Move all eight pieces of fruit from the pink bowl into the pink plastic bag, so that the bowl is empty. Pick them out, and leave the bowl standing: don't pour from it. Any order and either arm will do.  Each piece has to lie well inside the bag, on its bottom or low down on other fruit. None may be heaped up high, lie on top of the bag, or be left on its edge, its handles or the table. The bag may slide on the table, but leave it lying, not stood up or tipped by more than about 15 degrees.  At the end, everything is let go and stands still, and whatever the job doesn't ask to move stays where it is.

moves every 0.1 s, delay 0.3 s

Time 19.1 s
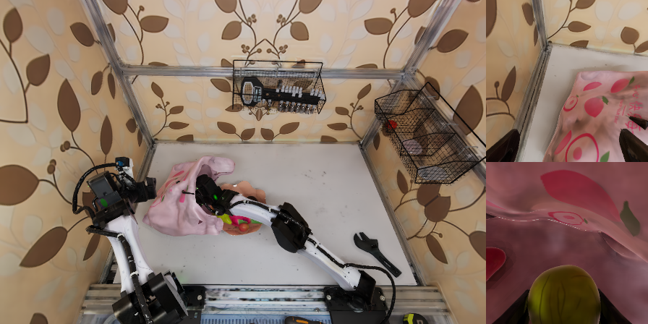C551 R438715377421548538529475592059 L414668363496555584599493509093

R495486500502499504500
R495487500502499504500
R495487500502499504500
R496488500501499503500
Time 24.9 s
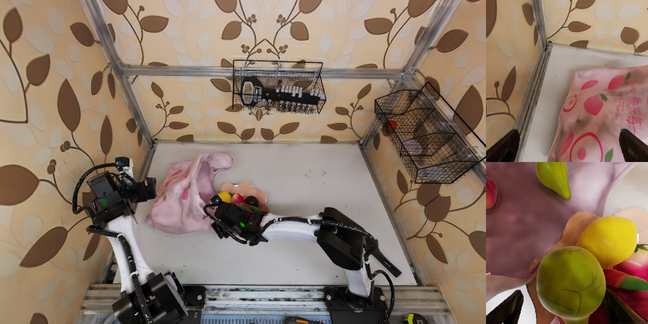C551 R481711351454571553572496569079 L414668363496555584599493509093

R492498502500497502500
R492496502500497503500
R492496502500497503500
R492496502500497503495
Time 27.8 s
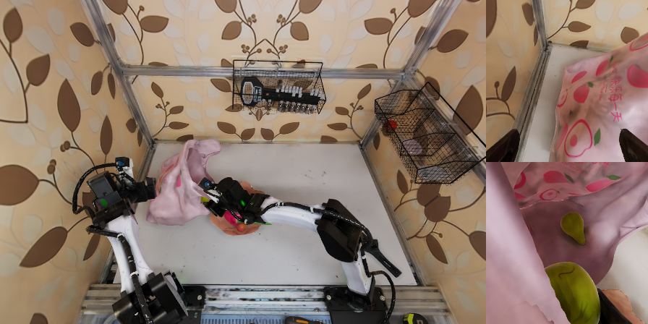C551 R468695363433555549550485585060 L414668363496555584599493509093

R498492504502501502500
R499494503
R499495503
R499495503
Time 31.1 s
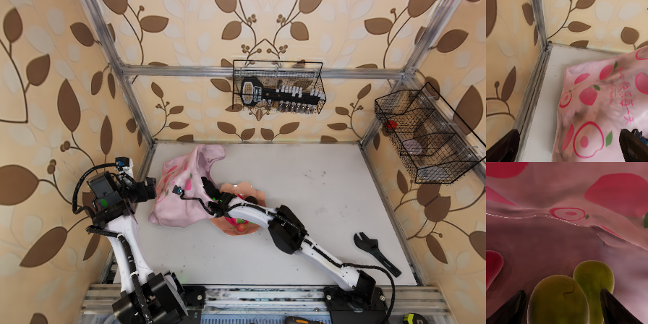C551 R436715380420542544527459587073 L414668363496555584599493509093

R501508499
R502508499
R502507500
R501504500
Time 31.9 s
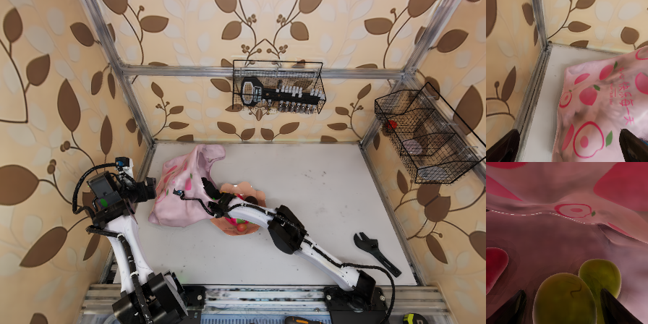C551 R436717379420543542525461588073 L414668363496555584599493509093

hold
R501491496499501499500
R502483492498502498500
R513469487494502494500
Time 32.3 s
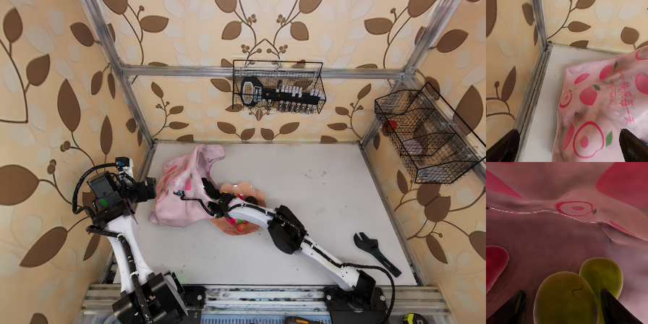C551 R436718379420543542525461589073 L414668363496555584599493509093

R524449486490503491500
R539432491488503490500
R549420498487504492500
R562435501485505490520
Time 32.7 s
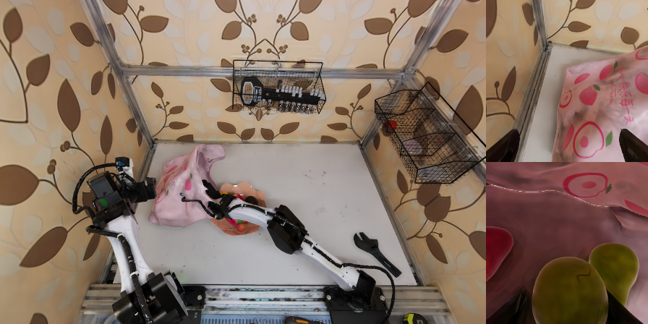C551 R440724377425553539523465591073 L414668363496555584599493509093

R573458506482506486520
R581484501477507481511
R583498492473507478500
R574498478473507478500
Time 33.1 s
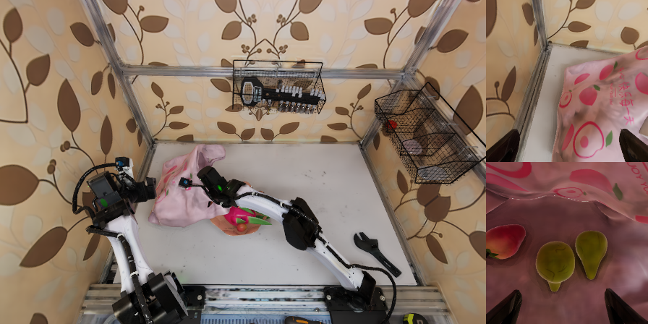C551 R453706376432565534524475594087 L414668363496555584599493509093

R565490469476507481500
R545477468483506488500
R532472469489504493500
R520473473494502497500
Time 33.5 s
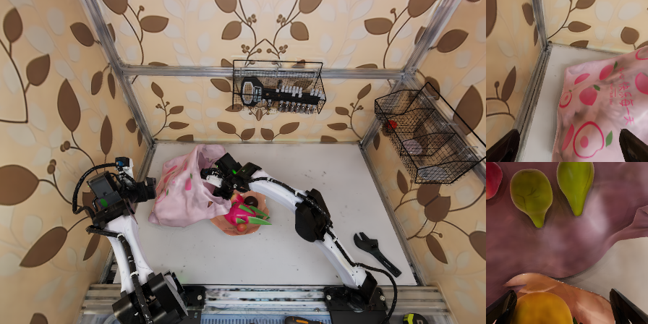C551 R477710378452585522530493595092 L414668363496555584599493509093

R514478477497500498500
R507480483
R504480488
R502479492
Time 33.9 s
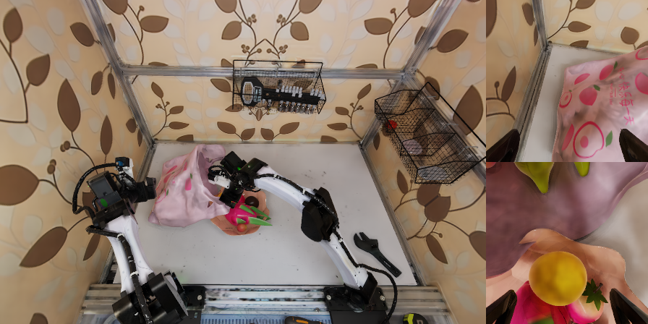C551 R486708372461591514535501594092 L414668363496555584599493509093

R503478493
R503478493
R503478493
R502480495
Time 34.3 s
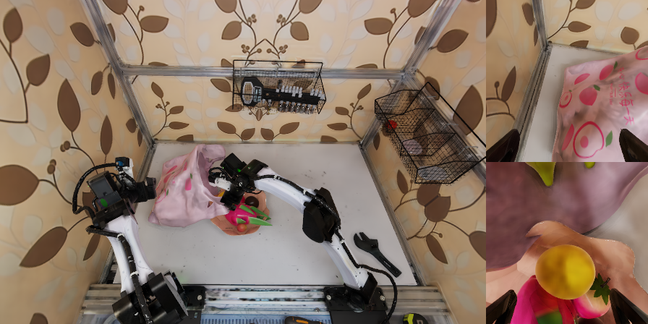C551 R487709370462592512535502594092 L414668363496555584599493509093

R501486496
R500496498
R501503499
R500505500
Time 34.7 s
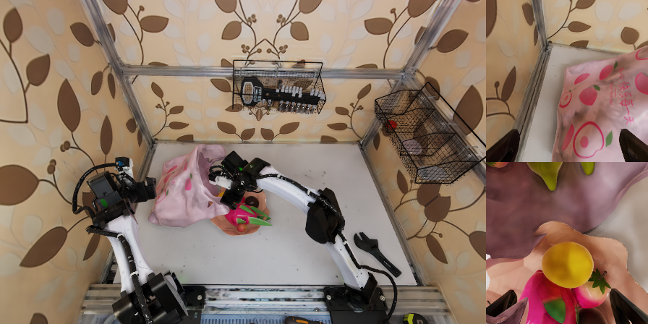C551 R487704368461591513535501594092 L414668363496555584599493509093

R499505500
R499504501
R499504501
R499504501
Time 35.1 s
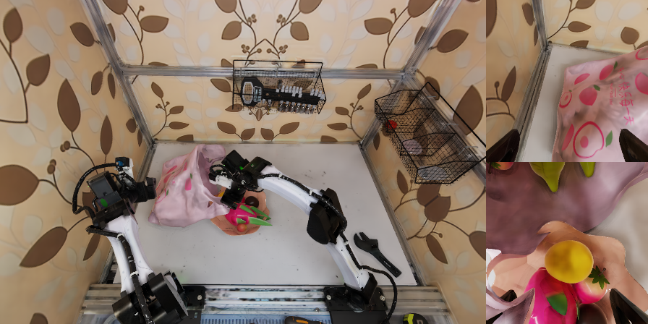C551 R488702368461591513535501594092 L414668363496555584599493509093

R499504501
R499504501
R499504501
R499504501 L502500517499499500500
R499503501 L503500534497499500500
R499504501 L505501556494499500500
R499503501 L502498569494497501500
R499503501 L500498573493495503500
L500501573492493503500
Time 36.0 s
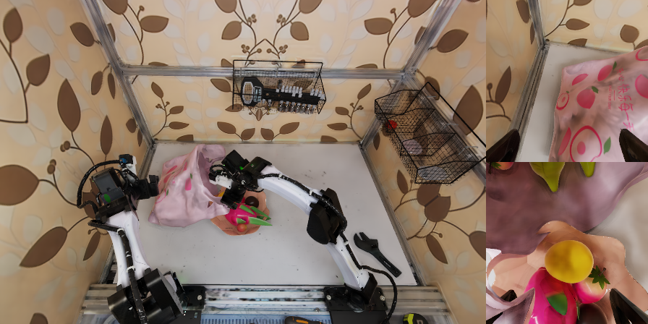C551 R488702368461591513535501594092 L416670368498558582599492508093

L500507571490493503500
L502514568488493502500
L503524563485493502500
L505531560483494502500
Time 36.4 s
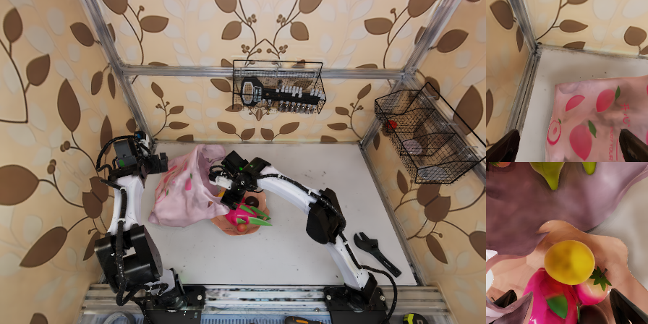C551 R488704368461591513535502594092 L418671392498564577600494508093

L506539555482494501500
L506545550481495501500
L505550537482495501500
L505551528483496501500
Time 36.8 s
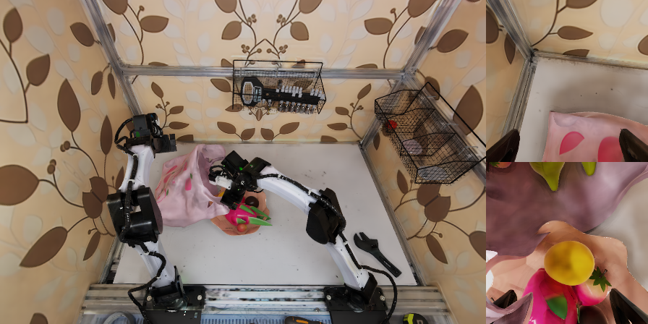C551 R488703368461591513534501594092 L420676417495571570599496511093

L504547514486496501500
L503540509490497501500
L502528500492498501500
L501515499495498501500
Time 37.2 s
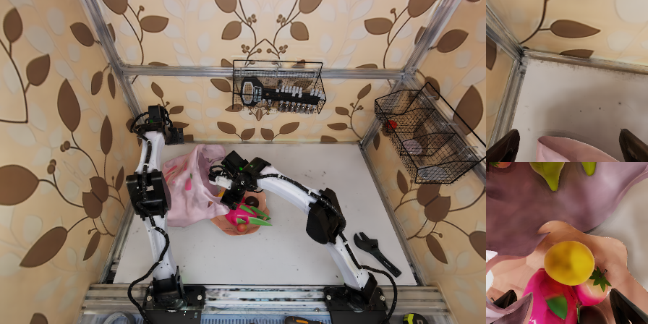C551 R488703368461591513534501594092 L422686432493578562599498514093

L501508499496499501500
L501506499497499501500
L502509498496499501500
L502512497495499501500
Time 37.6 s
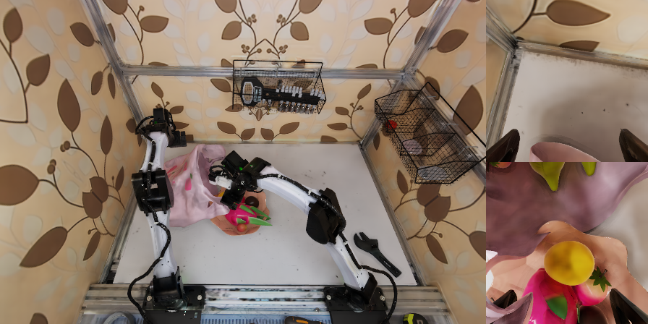C551 R488703368461591513534501594092 L422695435493582557599498515093

L502511497496499501500
L502508498
L501503498
L499502499
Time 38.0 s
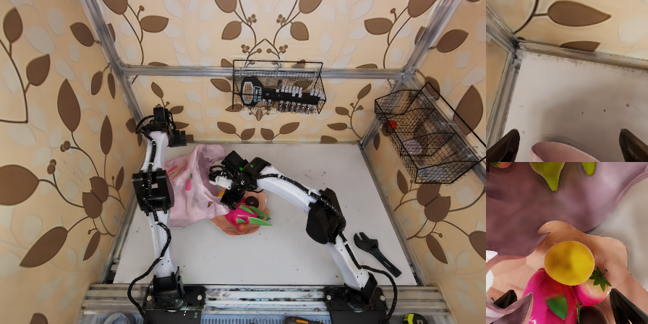C551 R488703368461591513534501594092 L422695435492583556599499516093

L499501499
hold
L499517503498501500493
L498533506497502500493
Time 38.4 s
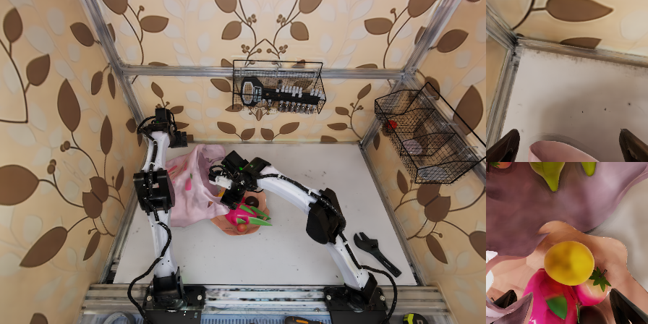C551 R487703368461591513534501594092 L423696435491583555599500516093

L496554508494504499500
L495569508492506499500
L495568504491507499500
L496559500493508499500
L496537497497507499500
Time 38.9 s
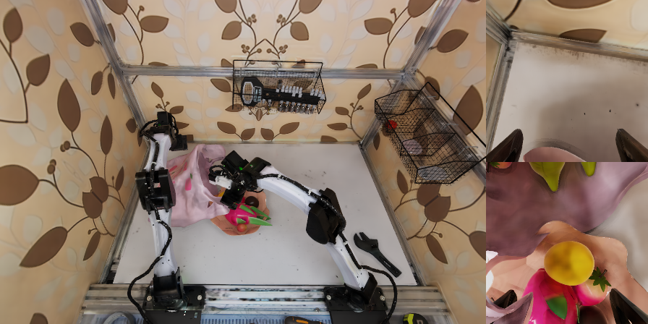C551 R487703368461591513534501594092 L423706435491586551599501516086

L496521495501505499500
L498510490500504499500
L500498486499503498500
L505494480497504499500
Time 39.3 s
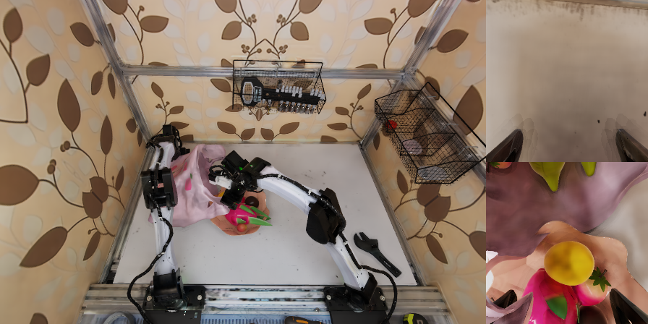C551 R487703368461591513534501594092 L423727433494591541599502510086

L509495474495505499500
L514495470494507499500
L517495469493508499500
L522495467493509499500
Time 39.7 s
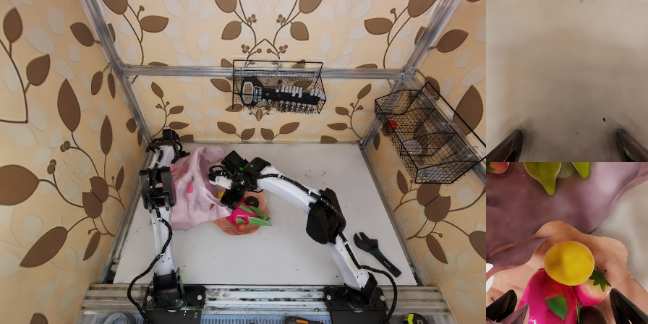C551 R487703368461591513534501594092 L423729431496591541600501509086

L526496466492510499500
L529496464492511499500
L529496464492511499500
L526496464492511499500
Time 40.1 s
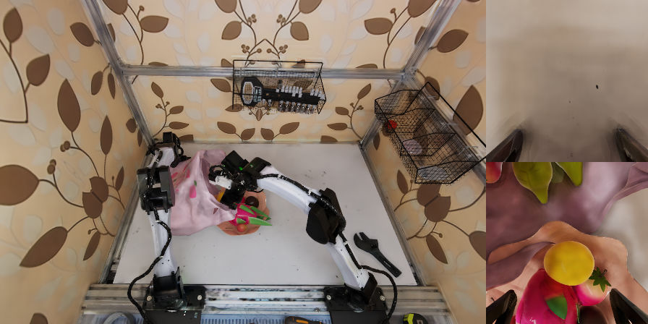C551 R487703368461591513534501594092 L426729423497593536600501504086

L524496465492510499500
L522496468493509499500
L520496469493509499500
L517495473494507499500
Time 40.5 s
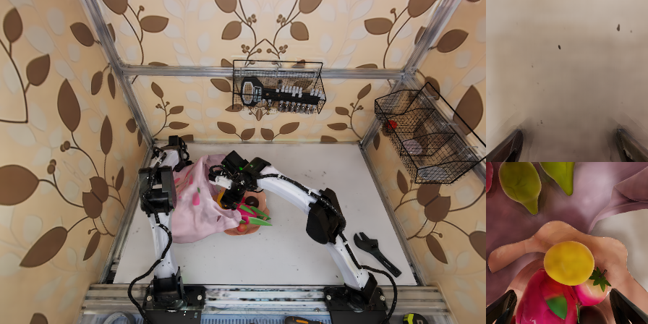C551 R487703368461591513534501594092 L433729415500595530600501496086

L513495477495506499500
L509495481496505499500
L507495485496504499500
L506495487497503499500
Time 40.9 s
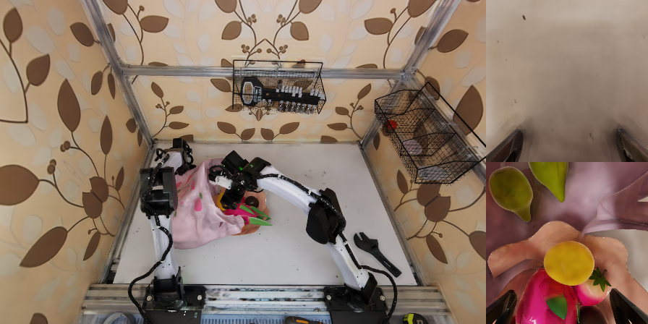C551 R487703368461591513534501594092 L438729409501596527600501491086

L505495488497503499500
L505495488497503499500
L505495488497503499500
L505495489497503499500
L503495494
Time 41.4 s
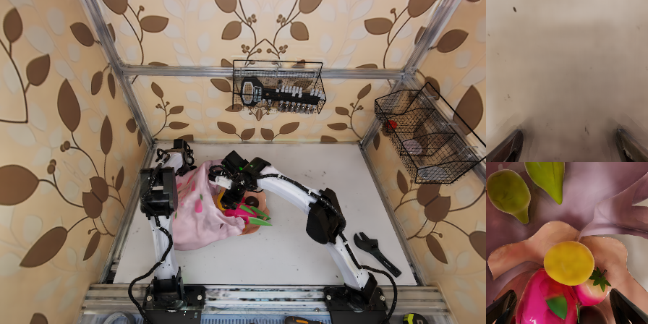C551 R487703368461591513534501594092 L439729408502597526599501489086

L502495499
L501494502
L500494504
L499495505
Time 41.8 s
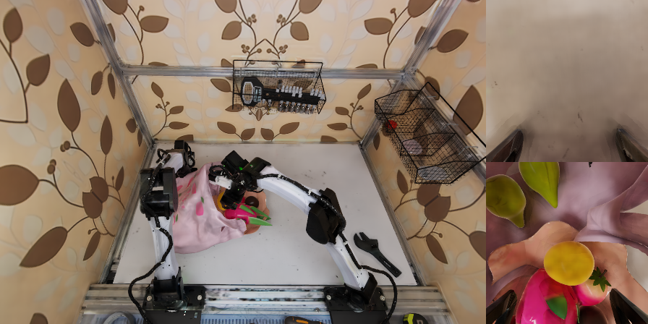C551 R487703368461591513534501594092 L440729404502598521599501486086

L499497504
L499499504
L499499504
L499499504
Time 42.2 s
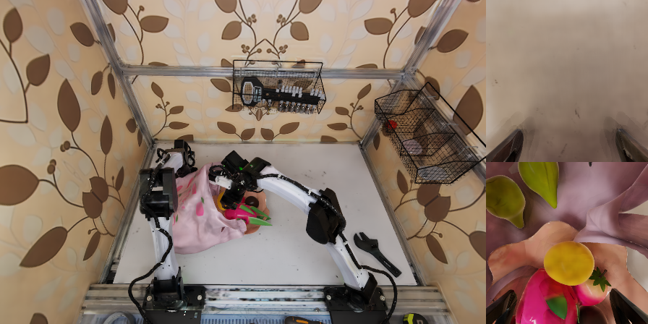C551 R487703368461591513534501594092 L440728404503598521599500486086

L499499504
L499499503
L499499503
L499499502
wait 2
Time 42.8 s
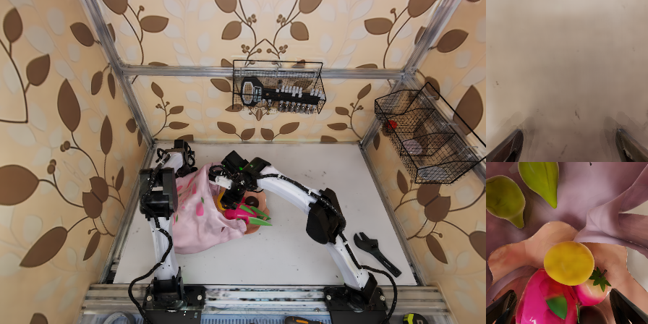C551 R487703368461591513534501594092 L440728404503597522599500486086

R498511508504504498500 L499486506
R496522515508508495500 L498473512
R492533513507508492500 L492453514503495500500
R490544507504506490500 L487445511504490500500
R488543504501503493500 L479447497504484500500
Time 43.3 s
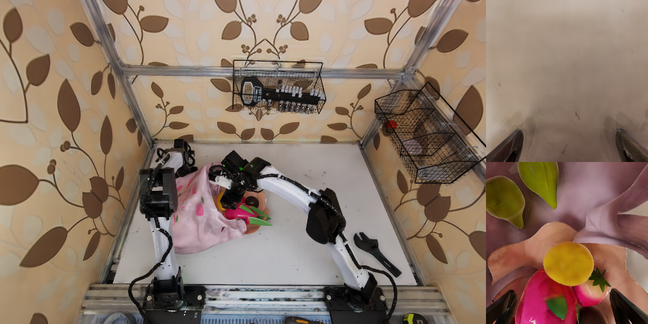C551 R487703369461591515535500594092 L440726406503597523599500486086

R488533504500502497500 L469442491505479500500
R493520506 L458439487508477500500
R495512507502502500500 L452440487510477501500
R497509505 L451452485508479501500
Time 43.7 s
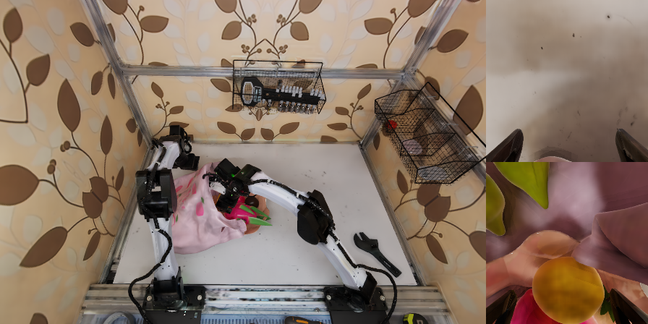C551 R483714370467593517537495593092 L438710411502595531600500493086

R499510503 L453464484506483501500
R500509503 L460479485503487501500
R500509502 L466487487501490501500
R501509502500502498495 L479494491500494501500
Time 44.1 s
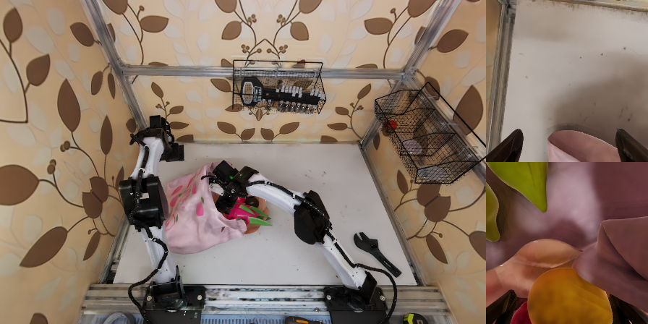C551 R482717371467592518537495593092 L424691408495591542599499514086

R501509502500502498495 L489497494500496501500
R501508502500502498492 L495498497
R501505501500502498492 L497498497
R500501501501501499492 L497500497
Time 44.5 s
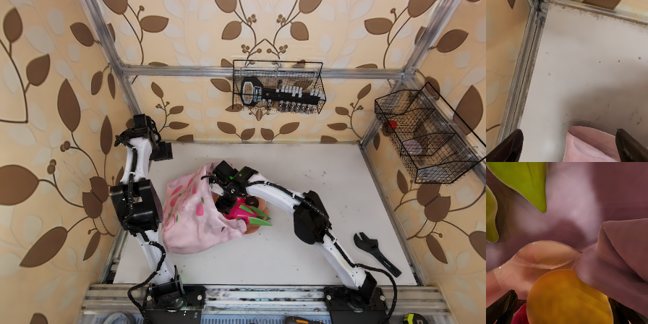C551 R482717371467593518537495593090 L415686405491589544597499522086

R500499500500500500492 L497500497
R501499499500500500492 L497501497
R501499499500500500492 L497502498
R501499499500500500492 L498503499
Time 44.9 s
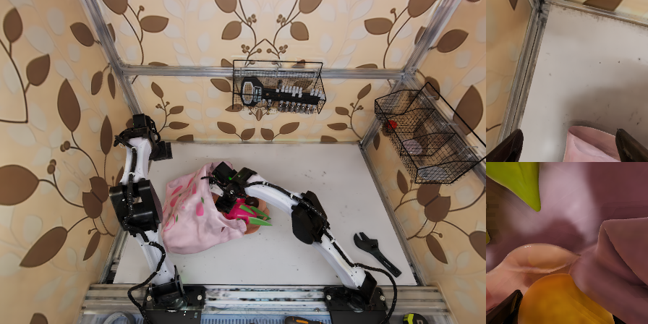C551 R482719372468593519538494592078 L415685405491589544597499523086

R501499499500500500492 L498503499
R501499499500500500492 L499502500
R501499499500500500495
R501499499500500500506
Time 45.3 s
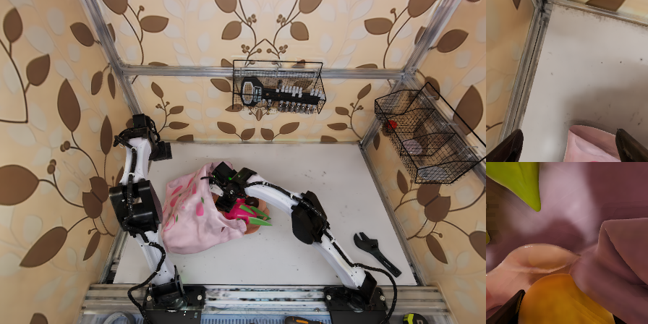C551 R482719372468593519538494592072 L414685404489589544597500524086

hold
hold
R501498499
R501497499
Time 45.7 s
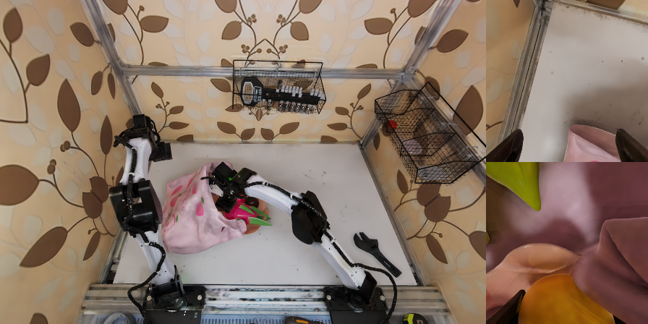C551 R482720372469593519538494592071 L414686404489589543597500524086

R498478502501495502500
R496459505503490505500
R482431514516481521500
R468413520529473535500
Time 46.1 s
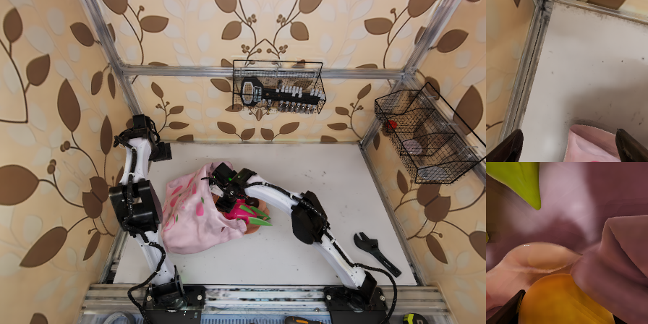C551 R482720371469593519538494592071 L414686404489589543597500524086

R473420510531471539500
R472421506532471541500
R469435495530472538500
R467446487528473535500
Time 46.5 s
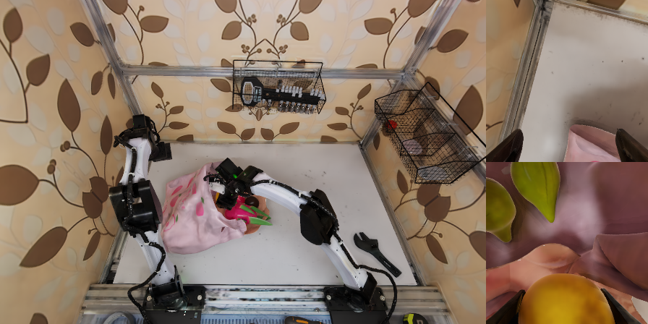C551 R480709371454586522525489596071 L414686404489589543597500524086

R458462481521480528500
R452472477515487522500
R442482473508494512500
R437499470501498503500
